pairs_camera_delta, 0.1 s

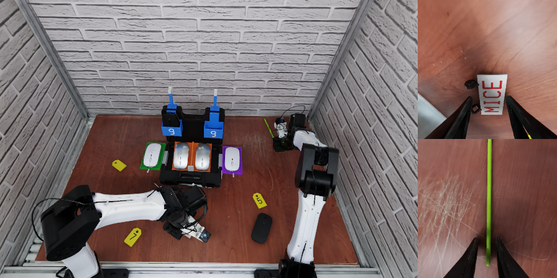R 324 32 1099, -12 17 98, 98 -14 14, 29. L -93 311 849, 7 53 85, -53 74 -42, 60. Camera 881, 2 -63 -77

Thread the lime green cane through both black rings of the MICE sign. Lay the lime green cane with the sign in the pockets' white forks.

R: position x=+0 y=+0 z=+0 rotation rx=+0.1 ry=+0.0 rz=+0.1 grip=-1 | L: position x=-5 y=+5 z=+6 rotation rx=-0.6 ry=-0.8 rz=-0.6 grip=-1
